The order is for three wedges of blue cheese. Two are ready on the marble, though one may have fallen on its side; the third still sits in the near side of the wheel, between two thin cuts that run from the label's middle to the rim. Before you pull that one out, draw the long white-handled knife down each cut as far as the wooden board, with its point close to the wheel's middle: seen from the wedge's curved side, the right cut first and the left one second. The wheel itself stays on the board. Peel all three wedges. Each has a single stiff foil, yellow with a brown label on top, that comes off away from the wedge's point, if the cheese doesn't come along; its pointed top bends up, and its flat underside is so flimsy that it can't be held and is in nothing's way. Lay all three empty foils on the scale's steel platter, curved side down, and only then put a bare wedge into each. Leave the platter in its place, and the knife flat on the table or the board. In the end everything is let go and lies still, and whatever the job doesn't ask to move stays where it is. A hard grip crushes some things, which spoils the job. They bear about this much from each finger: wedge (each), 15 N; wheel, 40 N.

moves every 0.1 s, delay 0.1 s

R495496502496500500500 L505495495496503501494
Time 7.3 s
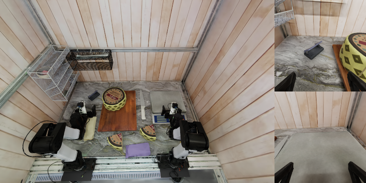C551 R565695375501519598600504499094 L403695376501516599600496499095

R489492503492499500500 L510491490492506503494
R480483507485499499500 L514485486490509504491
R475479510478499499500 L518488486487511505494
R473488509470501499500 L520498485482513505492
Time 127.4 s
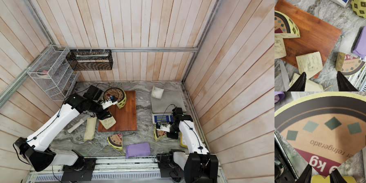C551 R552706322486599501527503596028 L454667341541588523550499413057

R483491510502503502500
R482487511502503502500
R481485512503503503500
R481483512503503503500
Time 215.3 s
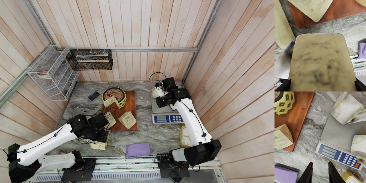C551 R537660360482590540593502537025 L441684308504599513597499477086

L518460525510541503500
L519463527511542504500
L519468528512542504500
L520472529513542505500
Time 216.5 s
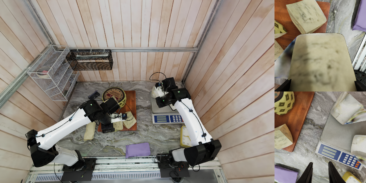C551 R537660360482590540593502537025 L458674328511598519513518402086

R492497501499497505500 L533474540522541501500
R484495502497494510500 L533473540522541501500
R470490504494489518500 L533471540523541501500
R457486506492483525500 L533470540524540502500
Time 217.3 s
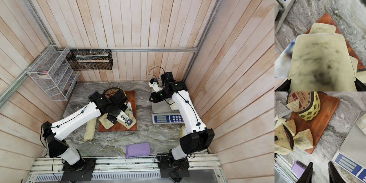C551 R521657364450583525579533551025 L472673344518595527437532429086

R453479498490480531500 L521469526518518496500
R460481496492483527500 L516470521515511494500
R474485493495488519500 L514470518512505493500
R484487493497493513500 L513471517511502492500
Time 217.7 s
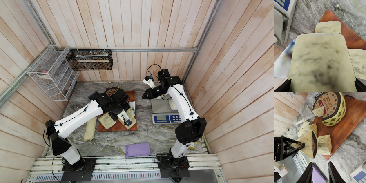C551 R508654366427568508559556558025 L475672347520593529423533445086

R491490494498495508500 L513471517511501491500
R493492496499496506500 L512471516510500491500
R495494496499497505500 L511473515510499491500
R495495497499497504500 L509478512508499493500
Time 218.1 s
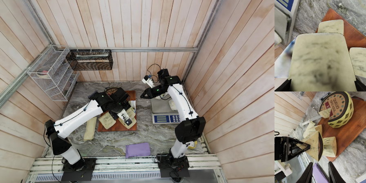C551 R506652365423564505554560559025 L477669349523592532423537448086

R496497498499498503500 L506487507505499495500
R498499499 L501493503503499498500
L499495501
L499496500
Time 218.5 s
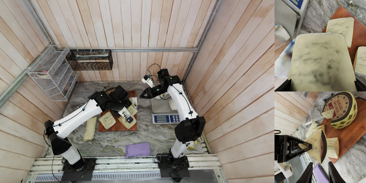C551 R505651365421561504551562559025 L479666352527589536425543450086

L499496500
L500496499
L500496499
L500497499
L500497499
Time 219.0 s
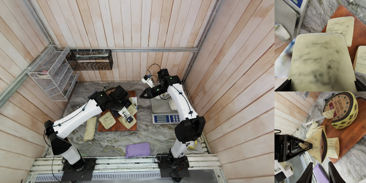C551 R505651365421561503550563560025 L479666352526589537425543450086

hold
hold
hold
hold
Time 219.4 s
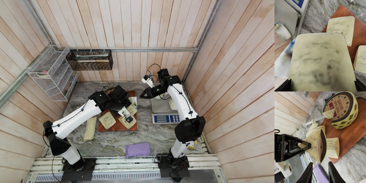C551 R505651365421561503550563560025 L479665352527589538425544450086

R494501497503502495500
R487501494506503490500
R488501494506503490500
R496496497506504493500
R500497503505505497500
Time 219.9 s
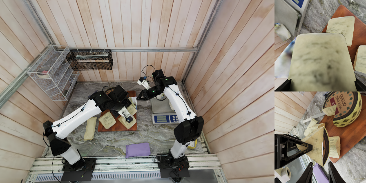C551 R499653362425566502553559561025 L479665352527589538425544450086

R498503505504505498500
R493506505504504499500
R492504504504503499500
R492499504505503500500
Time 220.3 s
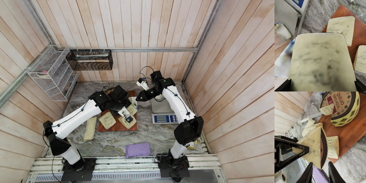C551 R498657363426568503556558560025 L479665352527589538425544450086

R496495504506503500500
R497496504505503500500
R497496504505503500500
R496497503505503500500
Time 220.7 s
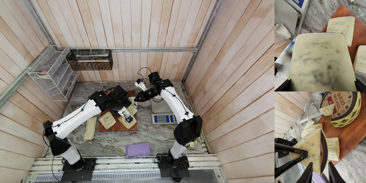C551 R496658363427568504556557560025 L479665352527589538426544450086

R495498502504502500500
R496497502505502500500
R498494503505503500500
R500494503504503500500
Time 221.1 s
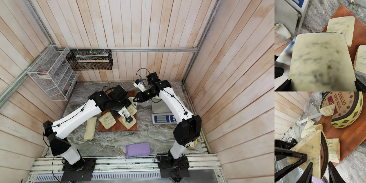C551 R494660363427568504556557560025 L479665352527589538426544450086

R502492502504503500492
R502491502504502500492
R502491502504502500486
R502491502504502500488
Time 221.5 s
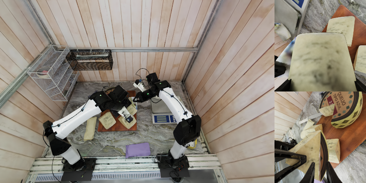C551 R494660364427568505556557560015 L479665352527589538426544450086

R502491501504502500491
R501492501504501501495
R501494500
R499496500 L498502499
